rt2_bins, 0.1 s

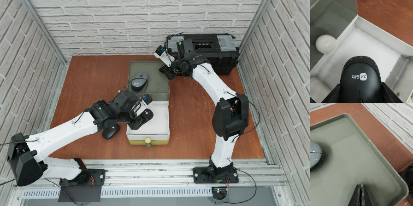R 455 -71 222, 43 62 -65, 84 -55 3, 0. L 227 25 177, 38 -48 -79, -82 -57 -4, 58. Camera -141 -39 908, 51 1 -86, -1 -100 -2

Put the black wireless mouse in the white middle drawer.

0 128 128 128 128 128 128 255 129 127 126 128 129 127 106
